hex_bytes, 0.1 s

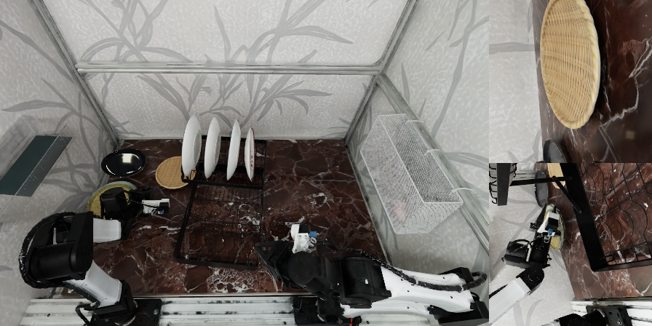R 52 633 219, -68 49 55, 37 87 -32, 28. L -348 808 502, 27 44 86, -3 89 -45, 26. Camera 887, 1 78 63, 100 -1 0

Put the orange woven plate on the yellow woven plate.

800800800800800800B2E80680982D7F57FE822B6D
